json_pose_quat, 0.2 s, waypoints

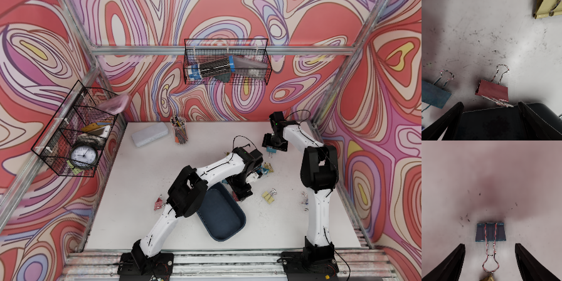R 517 -265 49, 32 -9 -94, -28 -96 0, 71. L 269 -55 44, -7 -1 -100, -89 -44 7, 78. Camera -124 63 884, 64 0 -77, -1 -100 0
{"right": {"position": [0.517, -0.265, 0.049], "rotation": [0.023, 0.975, -0.141, 0.169], "gripper": 0.071}, "left": {"position": [0.269, -0.055, 0.044], "rotation": [0.024, 0.849, -0.527, -0.028], "gripper": 0.078}}

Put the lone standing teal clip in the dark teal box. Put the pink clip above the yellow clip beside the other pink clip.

{"right": {"position": [0.520, -0.266, 0.031], "rotation": [0.023, 0.976, -0.141, 0.165], "gripper": 0.072}, "left": {"position": [0.267, -0.056, 0.032], "rotation": [0.027, 0.849, -0.527, -0.025]}}
